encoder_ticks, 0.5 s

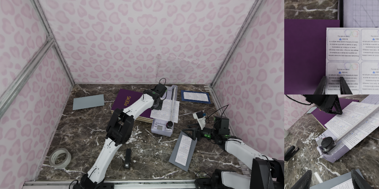R joints -7 68 24 0 -53 -11, 276 -199 123, 50 75 -44, 62 -66 -42, 66. L joints -39 141 126 -50 -9 -20, 472 -36 77, 42 -14 -89, -28 -96 2, 24. Camera -112 101 889, 65 -5 -76, -5 -100 3
1974,2826,2316,2046,1449,1924,66,1605,3648,3482,1482,1942,1816,24

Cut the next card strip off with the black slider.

2120,3062,2376,2379,1469,1738,64,1597,3604,3499,1466,1977,1796,0
